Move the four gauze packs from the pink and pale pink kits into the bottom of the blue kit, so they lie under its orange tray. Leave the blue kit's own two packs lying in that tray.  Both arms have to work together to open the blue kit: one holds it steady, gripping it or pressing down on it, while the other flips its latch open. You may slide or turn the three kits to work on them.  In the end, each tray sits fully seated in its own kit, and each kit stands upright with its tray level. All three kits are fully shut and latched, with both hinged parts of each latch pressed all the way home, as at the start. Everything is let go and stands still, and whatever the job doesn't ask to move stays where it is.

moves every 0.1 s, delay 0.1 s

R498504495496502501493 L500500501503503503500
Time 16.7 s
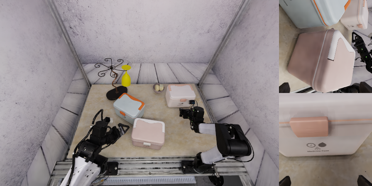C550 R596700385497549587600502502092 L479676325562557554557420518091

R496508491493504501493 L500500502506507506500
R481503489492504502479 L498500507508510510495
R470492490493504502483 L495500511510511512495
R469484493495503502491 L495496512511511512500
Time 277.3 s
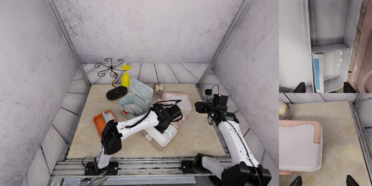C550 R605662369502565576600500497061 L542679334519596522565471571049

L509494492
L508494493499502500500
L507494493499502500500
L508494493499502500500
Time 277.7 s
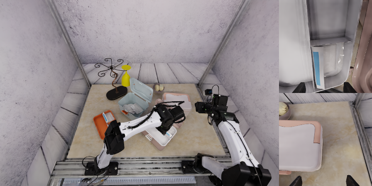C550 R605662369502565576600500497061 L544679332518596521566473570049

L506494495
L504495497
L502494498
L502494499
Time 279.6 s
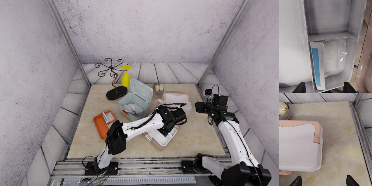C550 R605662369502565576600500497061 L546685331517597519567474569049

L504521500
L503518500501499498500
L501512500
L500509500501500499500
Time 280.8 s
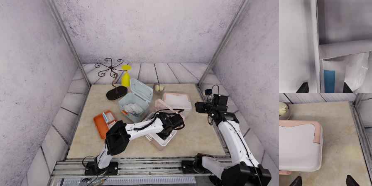C550 R605662369502565576600500497061 L545694329518597519567474570039

L493491496501500500494
L494489497501500499494
L495489498501499499494
L495489499501499499494
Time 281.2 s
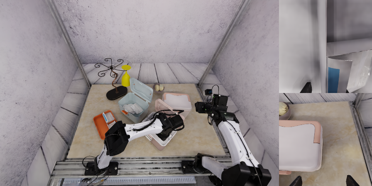C550 R605662369502565576600500497061 L545694328518597519567474570030

L495491499501499499494
L495491499501500500494
L494491499501500500494
L494490499501500500494
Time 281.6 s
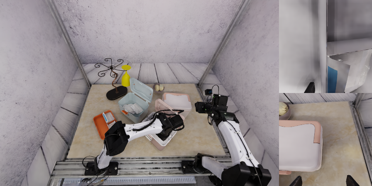C550 R605662369502565576600500497061 L545693328518597519567474570023

L495489499501500500494
L496491500501500500494
L498493501500500501494
L500492501501500500494
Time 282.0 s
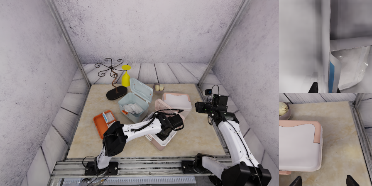C550 R605662369502565576600500497061 L544692327518597519567474570014

L501490502501500500495
L501490502
L500491502
L501494502
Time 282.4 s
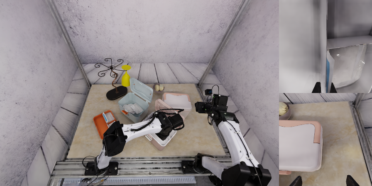C550 R605662369502565576600500497061 L544690327517597519567474570009

L501496502
L501496502
L502496502501500499495
L502497502501500499495
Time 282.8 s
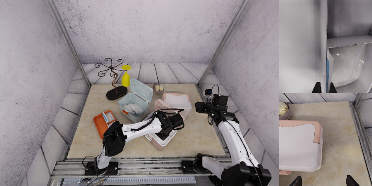C550 R605662369502565576600500497061 L544689328518597519567474570004

L501498501
hold
hold
hold
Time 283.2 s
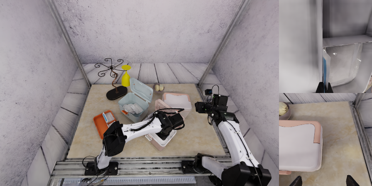C550 R605662369502565576600500497061 L544689328518596520566473570001

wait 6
L496495500499500502500
L492490499498500505500
L499474502499500502500
L507464505500500500500
L506478504
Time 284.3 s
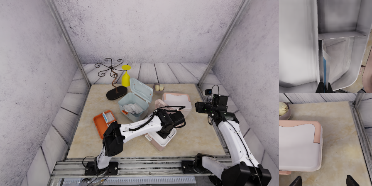C550 R605662369502565576600500497061 L545678328521596521566471570001

L501500502499500504500
L494520499497500508500
L495523500497501508500
L498520501498501506500
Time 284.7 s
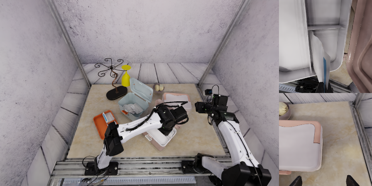C550 R605662369502565576600500497062 L546673328522595521565470570001

L499518502498501505500
L500516502498501504500
L500512501
L499506501
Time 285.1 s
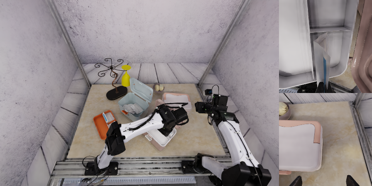C550 R605662369502565576600500497062 L546677329518596520567474570001

hold
hold
L501498499
L501497499
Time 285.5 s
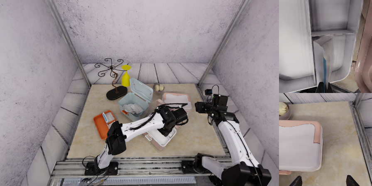C550 R605662369502565576600500497062 L545678329517597519567475570001

L501497499
L501497499
L501497499
L501497499
L501497500
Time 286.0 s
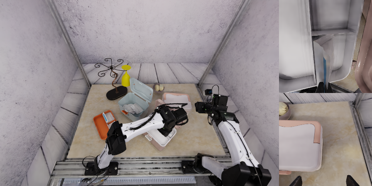C550 R605662369502565576600500497062 L545678329517597519567475570001

L501497500
L500497500
L500497500
L500497500
L501498500
L501498500
L500498500
L496485501505498498500
L492473502509497497500
L487459501516497495500
L483452501521498493500
L476462510518499498500
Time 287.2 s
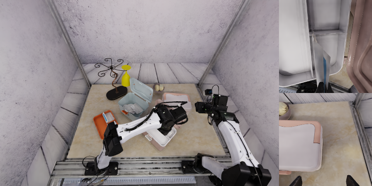C550 R605662369502565576600500497062 L543668328522593529565464567001

L471474524515499504500
L474488531511499508500
L473496536508499511500
L474494537507500511500
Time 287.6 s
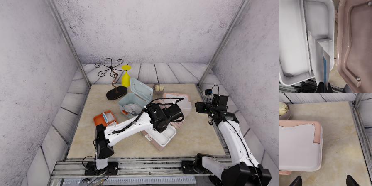C550 R605662369502565576600500497062 L535661334521590539565458563001

L474491541506500511500
L480496532505501510500
L480501532504501511500
L480505533503501512500
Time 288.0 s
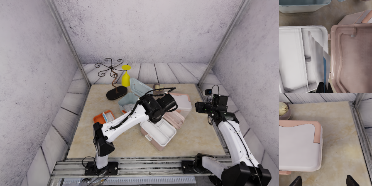C550 R605662369502565576600500497062 L527656344516589543566458562001

L478503540504500512500
L482503534504500510500
L481506532503500509500
L480507533501499508500
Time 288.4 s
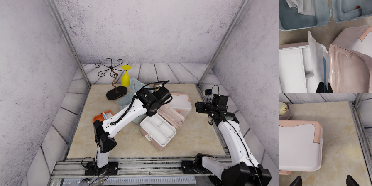C550 R605662369502565576600500497062 L520654355510588546568460562001

L476508540501497507500
L482508532500498506500
L483513529499498505500
L483514529498498504500
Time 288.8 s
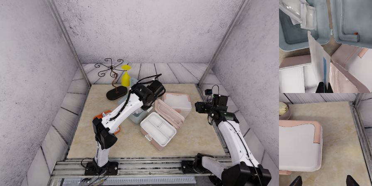C550 R605662369502565576600500497062 L513654364505588547566462565001

L479516534497497503500
L483515531497497502500
L484515531497497501500
L487515529498498500500
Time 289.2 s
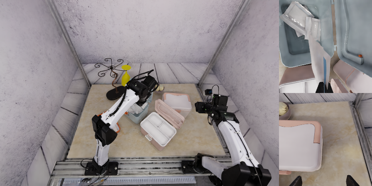C550 R605662369502565576600500497062 L504657373501590544563465569001

L486515530498498500500
L486515529498498500500
L492513523498499500500
L496512519498499500500
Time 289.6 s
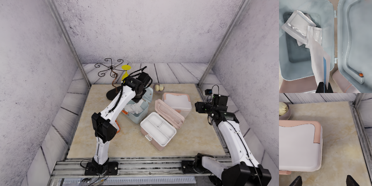C550 R605662369502565576600500497062 L497659380500590543559466573001

L498511516
L497511515
L496512514498499501500
L497511514
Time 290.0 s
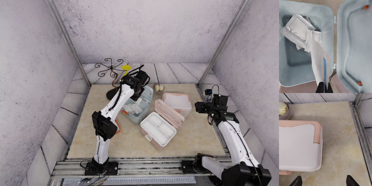C550 R605662369502565576600500497062 L495660383500591542558465574001

L498511513
L497512511498499501500
L497511511
L499511509
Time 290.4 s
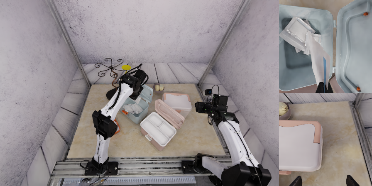C550 R605662369502565576600500497062 L493660386500591542557465575001

L501511507
L502511505
L502511505
L502511505
L502511505
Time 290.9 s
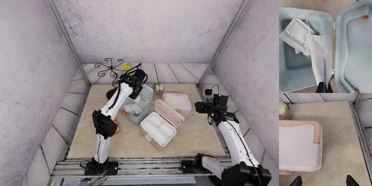C550 R605662369502565576600500497062 L493660386500591542557465575001

L502509505
L501505504
L500500502
L500497501
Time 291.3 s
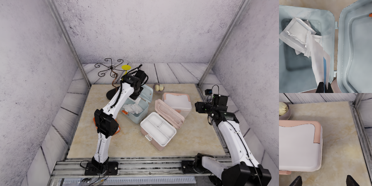C550 R605662369502565576600500497062 L494663387499592540557468575001

L500497501
L500497501
hold
hold
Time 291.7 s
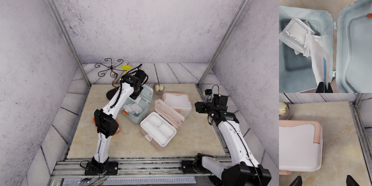C550 R605662369502565576600500497062 L494663387500591541557467575001

hold
L504506500499501498500
L509512501498502496500
L513526499494503495500
L514538497490503495500
L514542496489504495500
L514547497489503495500
